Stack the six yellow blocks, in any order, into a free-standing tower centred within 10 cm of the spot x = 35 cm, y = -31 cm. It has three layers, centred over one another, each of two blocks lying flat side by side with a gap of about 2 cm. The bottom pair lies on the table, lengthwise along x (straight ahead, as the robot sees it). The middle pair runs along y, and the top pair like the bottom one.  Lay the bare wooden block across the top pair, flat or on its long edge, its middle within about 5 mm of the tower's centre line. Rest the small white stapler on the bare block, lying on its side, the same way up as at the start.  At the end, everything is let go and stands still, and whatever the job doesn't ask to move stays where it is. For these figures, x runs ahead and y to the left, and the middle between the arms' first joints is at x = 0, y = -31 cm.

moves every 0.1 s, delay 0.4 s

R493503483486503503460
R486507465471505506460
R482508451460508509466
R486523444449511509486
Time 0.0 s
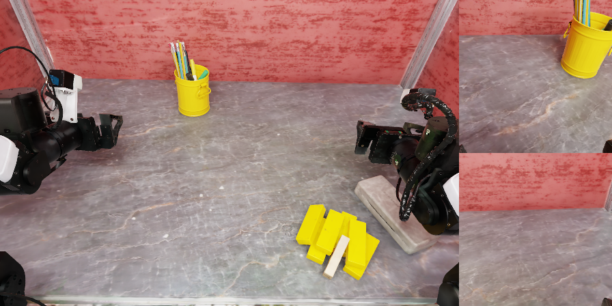C542 R580591375505515599600500495090 L433595381523529593597489479090

R488545435435514509493
R487549422429515509500
R486536412429516509500
R487525407429517509500
R489521404429517508500
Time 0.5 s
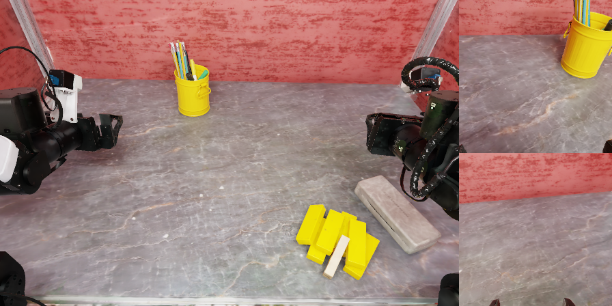C542 R573585368503534594600506495038 L433595381523529593597489479090

R490521403429517508500
R490524407438515506500
R490523413448513506500
R494514436466509504500
R497504461480507502500
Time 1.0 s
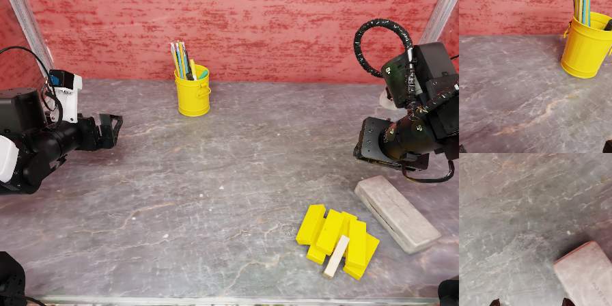C542 R564593349502586551597510479038 L433595381523529593597489479090

R500498479490504501500
R500498487494502500500
R501497490495502499500
R502497492496501499500
R502497494497501499500
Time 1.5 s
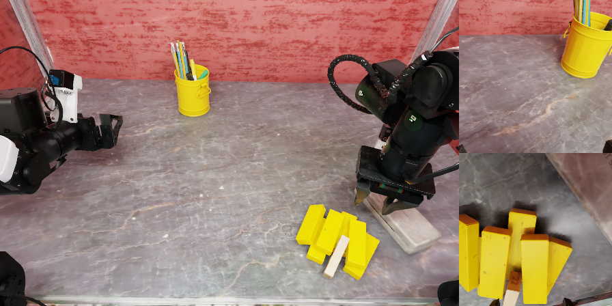C542 R560600328499600505594503466038 L433595381523529593597489479090

R501497497
R500498500
hold
hold
hold
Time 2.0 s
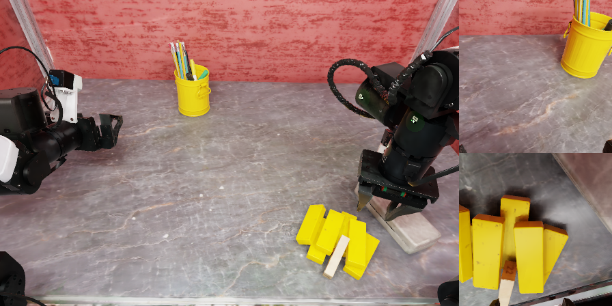C542 R560600325499600500593501464038 L433595381523529593597489479090

hold
R496511499
R493522498
R494533498
R499537497
R500534500
R499527503
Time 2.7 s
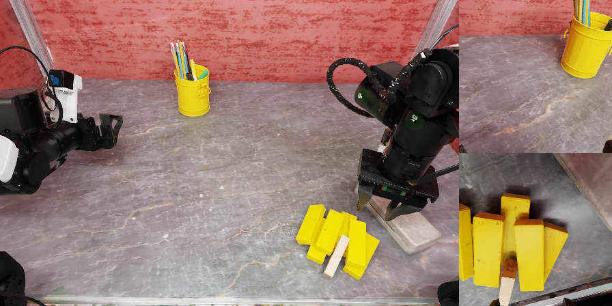C542 R559600325499600500593501464038 L433595381523529593597489479090

R499523503
R499519502
R500518500
R501516499
R501515498
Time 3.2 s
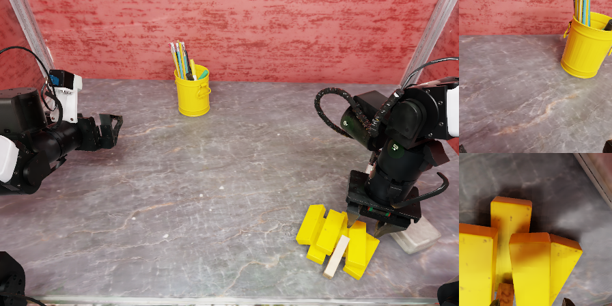C542 R559611324500600499593500464038 L433595381523529593597489479090

R501515498
R501515497
R501514496
R501510496
R502508497
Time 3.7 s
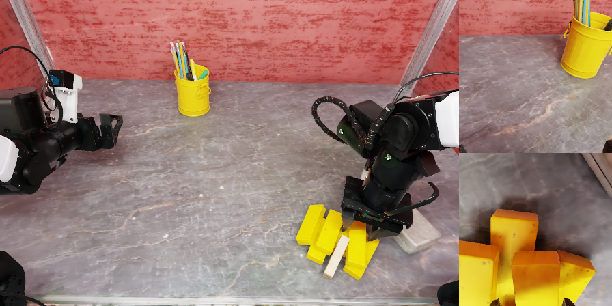C542 R558615325499600500593501464038 L433595381523529593597489479090

R502507496
R503507495
R503506495
R503507495
R502505495
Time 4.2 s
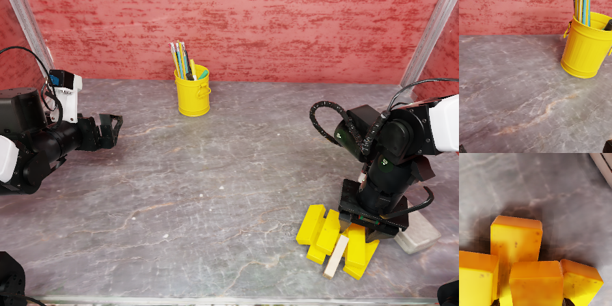C542 R558617326499600501593501464038 L433595381523529593597489479090

R501503497
hold
hold
hold
R500500500500499500483
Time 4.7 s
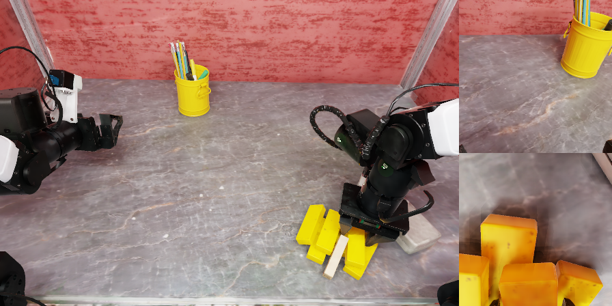C542 R558619325499600500593501464038 L433595381523529593597489479090

R501500500500499500483
R501500500500499500491
R501500500500499500492
R500500500500499500492
R500500499500499500492
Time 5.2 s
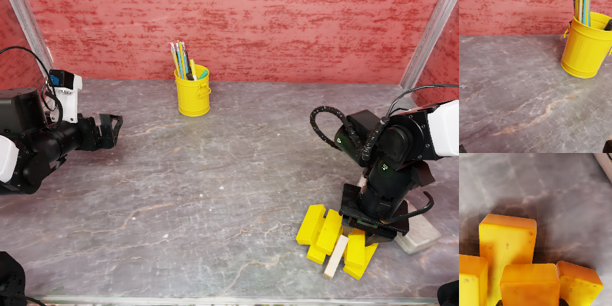C542 R558619325499600500593501464030 L433595381523529593597489479090

R500490500
R501480500
R500469500
R498459504
R494461507501495501490
R491468506500490500490
R474484516499488499490
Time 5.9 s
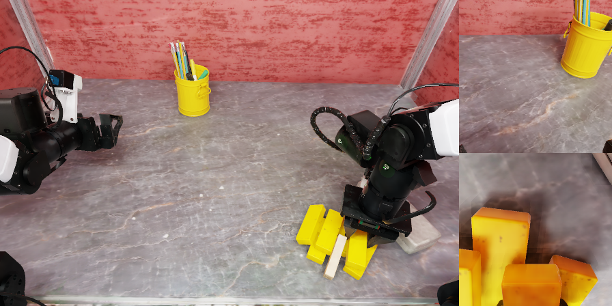C542 R559617324500600499593500464030 L433595381523529593597489479090

R457497527499488499490
R444505539499489499490
R439506546502492501490
R436503550504493503490
R436502550505494503490
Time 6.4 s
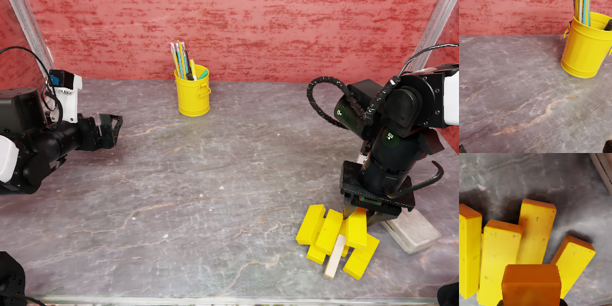C542 R554607327499600499596500472029 L433595381523529593597489479090

R436502548504494503490
R437502546503494502490
R438501544501493501490
R440500542500493500490
R453510532499494499490
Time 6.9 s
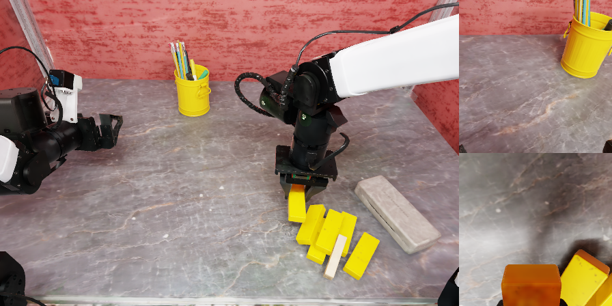C542 R530612344501600498599499488029 L433595381523529593597489479090

R467519520499494498490
R487517505497496497490
R495509500498498498490
R498500501
R496496503
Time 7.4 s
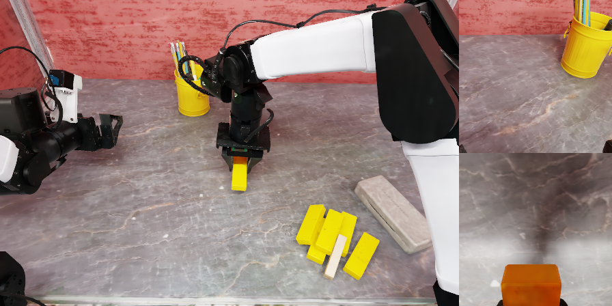C542 R505615363497600502600503496029 L433595381523529593597489479090

R496496503
R496496503
R497497502
R498499501
hold
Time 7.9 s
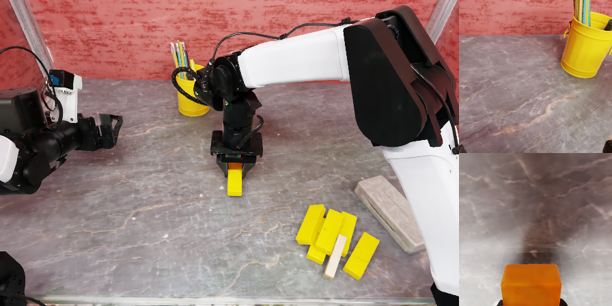C542 R504619363500600499600500498029 L433595381523529593597489479090

hold
hold
R500502499
R501502500
hold
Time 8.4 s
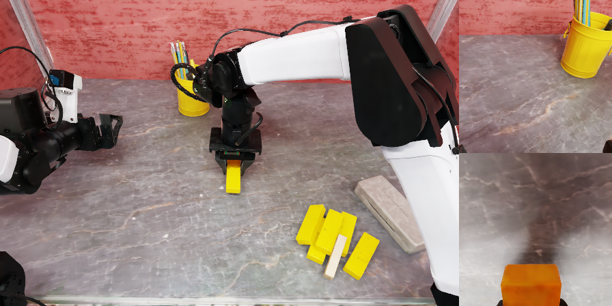C542 R503618364499600500600501498029 L433595381523529593597489479090

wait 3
R500508500500499499490
R501515500
R500514500
R501510500
R502506499
R502505498
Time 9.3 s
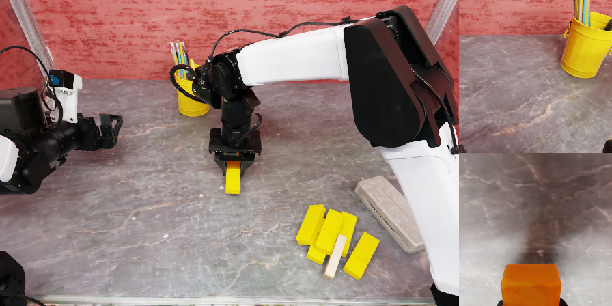C542 R503619364499600499600501499029 L433595381523529593597489479090

R502505498
R503504497
R502503498
R501501499
R500499501501500500514
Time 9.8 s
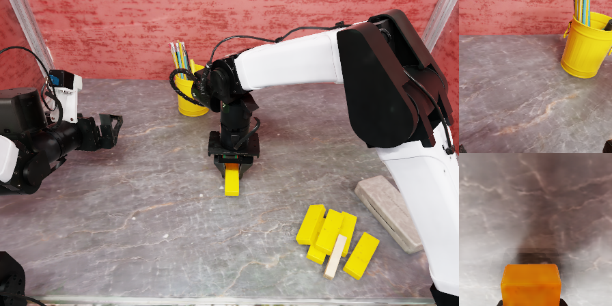C542 R502621364499600500600501499029 L433595381523529593597489479090

R500499501501500500511
R501499501500500500507
hold
hold
hold
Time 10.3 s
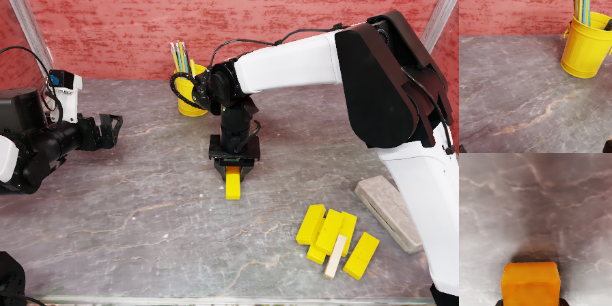C542 R503622363500600499600500500036 L433595381523529593597489479090

R500489500
R500479500
R500467501
R498458503
R503458499502507501500
R509462494501514501500
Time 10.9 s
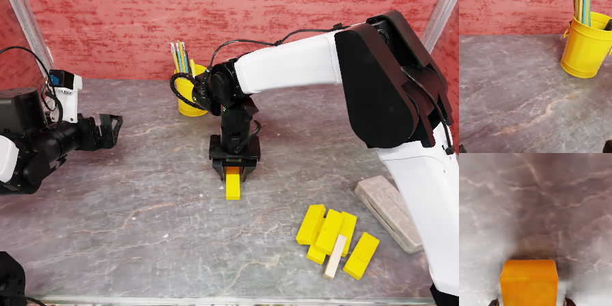C542 R503622363501600499600499500039 L433595381523529593597489479090

R529468480501519501500
R545474468501521501500
R556479459502522501500
R554479466504523504500
R550481470506523505500
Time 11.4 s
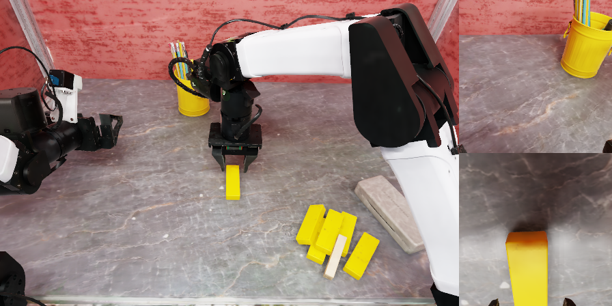C542 R504613362501600498600499495039 L433595381523529593597489479090

R549483471506523504500
R549485469505522504500
R550486468504522503500
R545494471504519503500
R538502475503515502500
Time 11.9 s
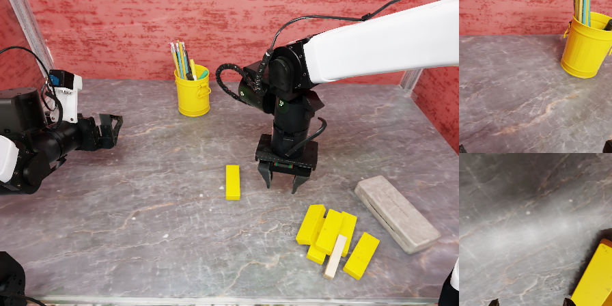C542 R528607343503600496596496472039 L433595381523529593597489479090

R522504485502510501500
R509502496502506501500
R500498504502504502500
R499497504502504502500
R500497503502504501500
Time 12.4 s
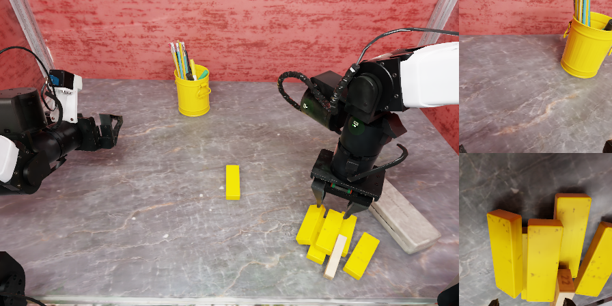C542 R547606329501600498588498453039 L433595381523529593597489479090

R500497503502503501500
R500497502502503501500
R500497502
R500498501
hold
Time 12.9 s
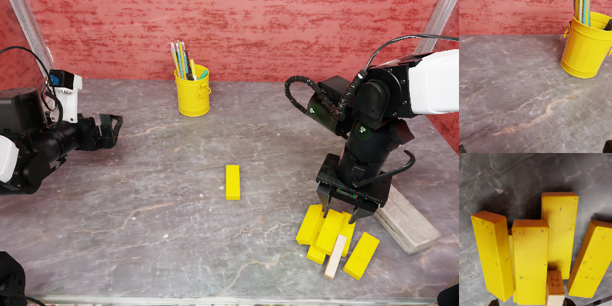C542 R548606329501600498587499451039 L433595381523529593597489479090

hold
hold
R501510500
R501519500
R501524499
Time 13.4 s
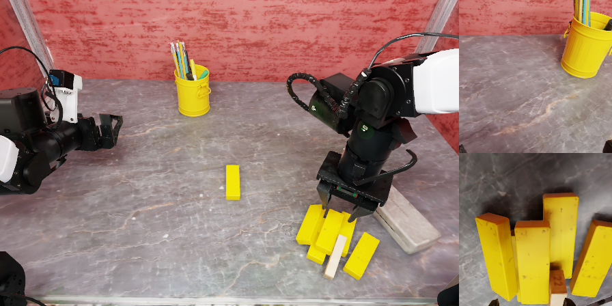C542 R548606329500600500586500448039 L433595381523529593597489479090

R500520500
R498517502
R498516502
R499516501
R500516500
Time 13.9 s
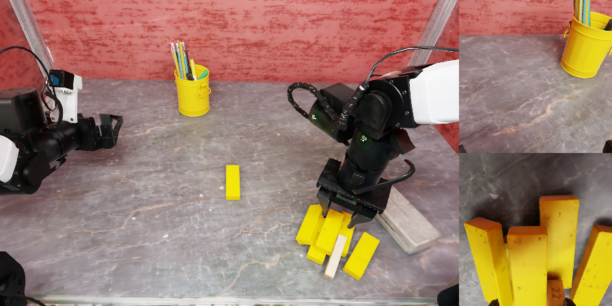C542 R549610329500600500586501448039 L433595381523529593597489479090

R500514500
R499513500
R499513500
R500512499
R500510498
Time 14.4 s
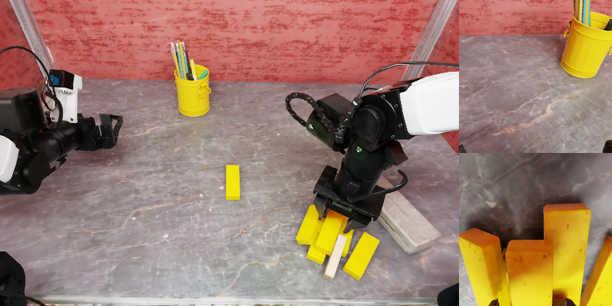C542 R548614329499600501585502448039 L433595381523529593597489479090

R500507498
R500506498
R501506497
R501506497497499499500
R501505497
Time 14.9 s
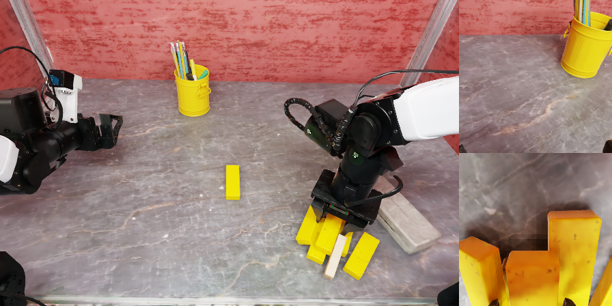C542 R548617330499600502585502448039 L433595381523529593597489479090

R500503498
hold
hold
hold
R500500499500500500482
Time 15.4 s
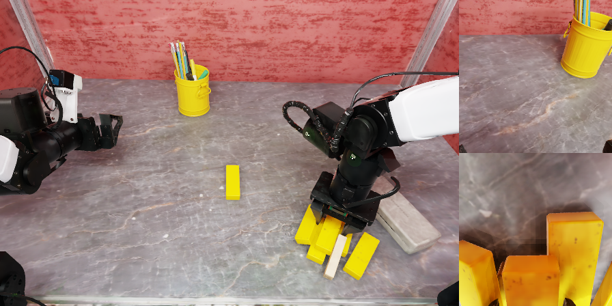C542 R548618330500600500585500448039 L433595381523529593597489479090

R500500499500500500482
R500500499500500500490
R500500499500500500493
R500500499500500500493
R500500499500500500493
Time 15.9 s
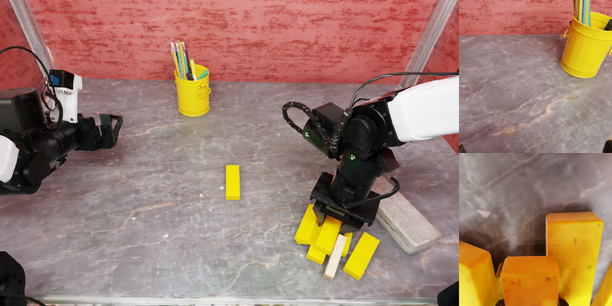C542 R548618330500600500585500448030 L433595381523529593597489479090

R500490499
R500480499
R500469500
R498458503
R493459509502493502490
R491465509501486501490
R480483519500481500490
R468498530499480500490
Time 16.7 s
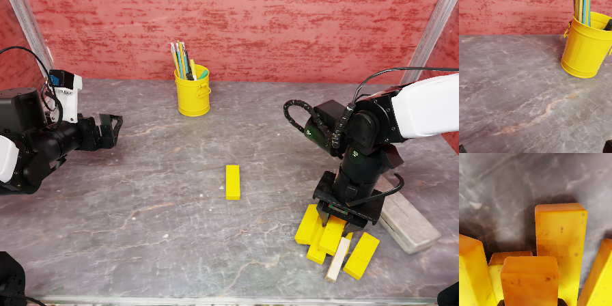C542 R549615329501600498585499448029 L433595381523529593597489479090

R458509540499479500490
R453511545501480501490
R450506549503480503490
R449502551504480504490
R450501550503479503490
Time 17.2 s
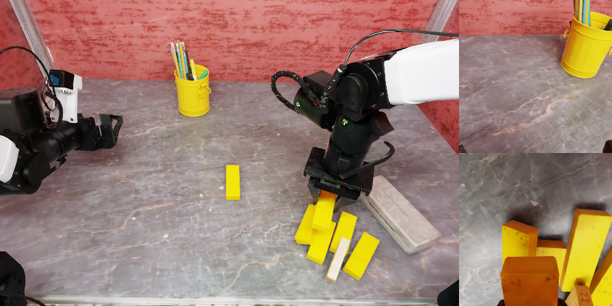C542 R543608336501600498592498462029 L433595381523529593597489479090

R451501547502479502490
R462510534501483501490
R474518522500486500490
R489515508499491500490
R493507506500495500490
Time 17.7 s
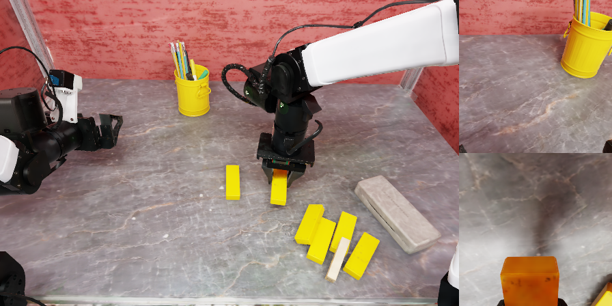C542 R524613355500600499599500484029 L433595381523529593597489479090

R492497507502497502490
R492495507502498502490
R492495507502498502490
R492495507502498502490
R494497505
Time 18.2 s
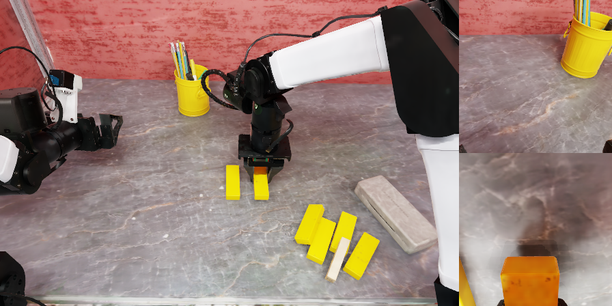C542 R518619360502600497600498497029 L433595381523529593597489479090

R497500502
R498502499
R499501499
hold
hold
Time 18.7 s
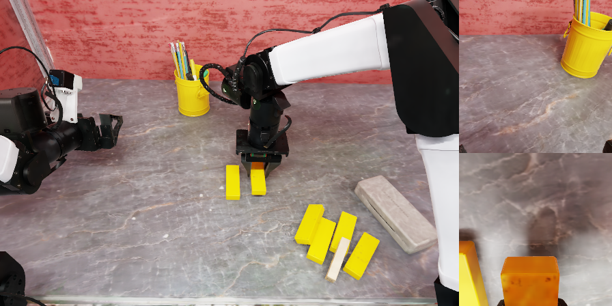C542 R516618362500600500600500498029 L433595381523529593597489479090

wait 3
R500506501
R499513502500502500490
R499513502
R499510502
R500506501
R500504500
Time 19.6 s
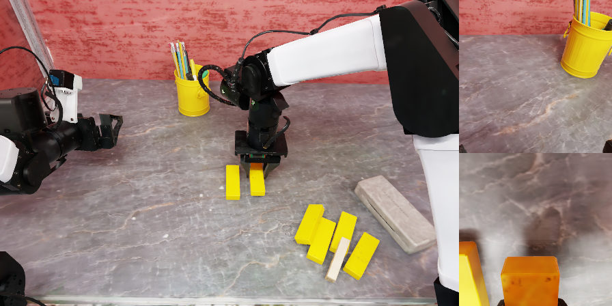C542 R515618362500600499600500499029 L433595381523529593597489479090

R500503500
R501503500
R501503499
R501503498
R502503498500501500514
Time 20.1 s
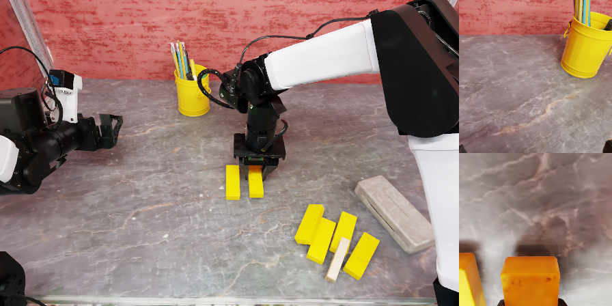C542 R515621363500600499600500499029 L433595381523529593597489479090

R502503497499500500513
R502502498499500500510
hold
hold
hold
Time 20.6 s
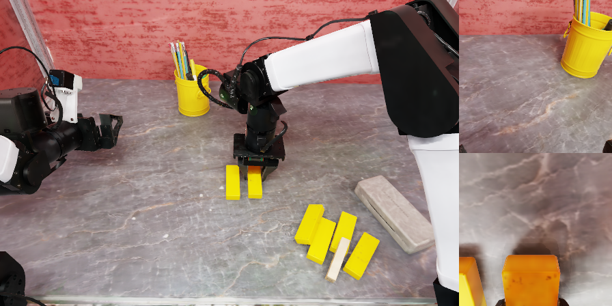C542 R515621363499600500600501498036 L433595381523529593597489479090

R500489500
R500479500
R500468501
R498457503
R501456499502506499500
R507458493501512496500
R521467477500518493500
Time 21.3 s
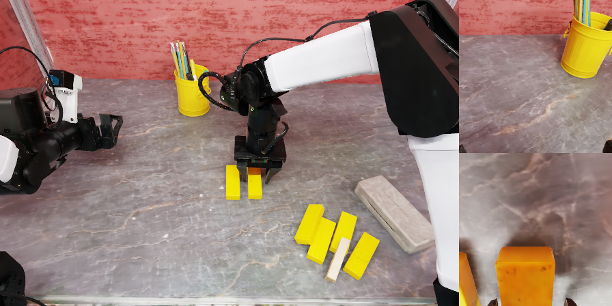C542 R515621362500600497600500498041 L433595381523529593597489479090

R530473466500521491500
R538478456500522490500
R541481453500523490500
R540482456501524490500
R539483458502524490500
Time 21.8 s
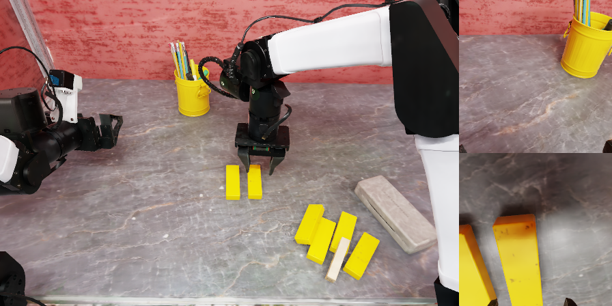C542 R518612359504600495599496487041 L433595381523529593597489479090

R534490464502520491500
R530497469502515492500
R520499482502510494500
R511497493503505496500
R503493502504502499500
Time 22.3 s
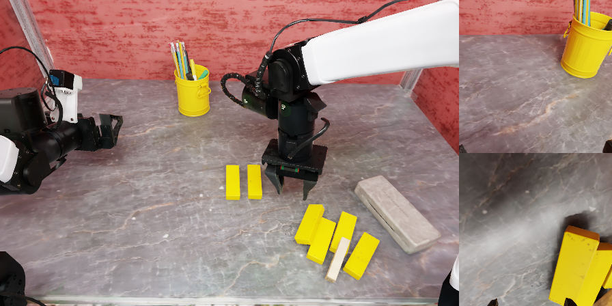C542 R532608340513599489591484461041 L433595381523529593597489479090

R502492503504501499500
R503492502504500499500
R503492502504500499500
R503493501503500499500
R503495500
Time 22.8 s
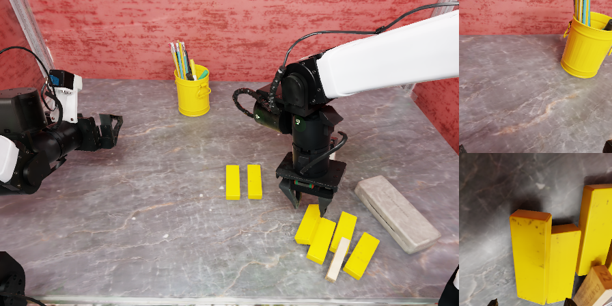C542 R538610334516598486585479452041 L433595381523529593597489479090

R503499499
R502500498
R501500498
hold
hold
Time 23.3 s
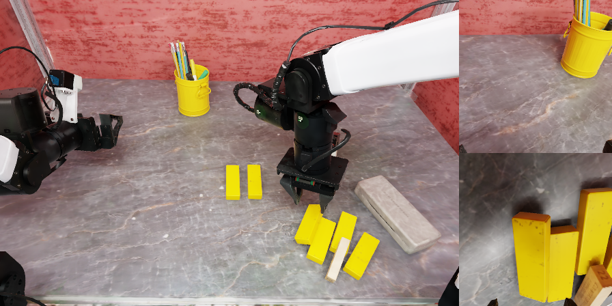C542 R538608335516598490585481450041 L433595381523529593597489479090

hold
hold
hold
R498515500494499490500
R497529500488499479500
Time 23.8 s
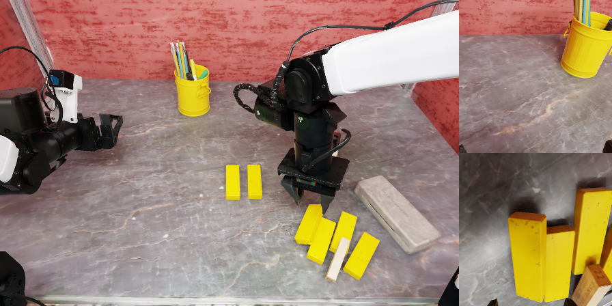C542 R538608334517598489584479451041 L433595381523529593597489479090

R499536499489499481500
R506534497493500488500
R511519496498501495500
R508513499
R504510502
R502507502
R502505503
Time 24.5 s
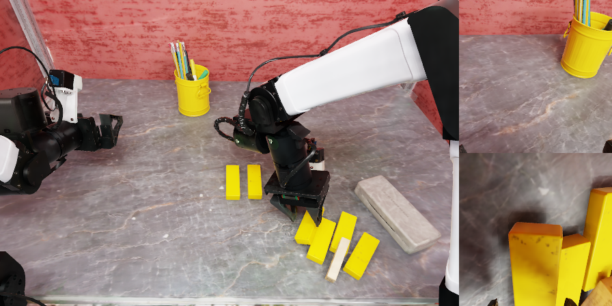C542 R538618332534592479580460456041 L433595381523529593597489479090

R502505502
R503505501
R503505501
R503504501
R502503501
